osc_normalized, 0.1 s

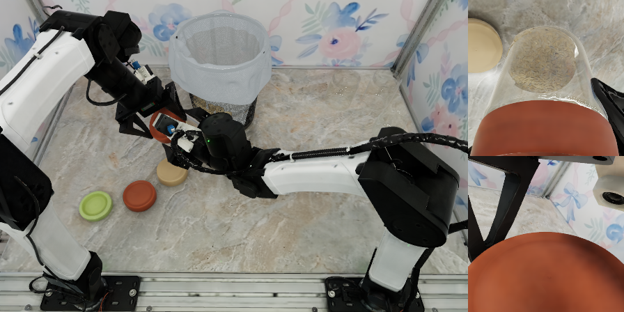R 310 128 188, 66 71 -25, 71 -50 50, 84. L 300 148 218, -2 -48 -88, 18 -86 47, 88. Camera -121 -1 714, 56 0 -83, 1 -100 0

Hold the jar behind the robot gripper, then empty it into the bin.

[-0.001, 0.001, 0.003, 0.000, 0.000, 0.000, -0.45, 0.006, -0.008, 0.006, -0.051, 0.067, 0.138, -0.48]
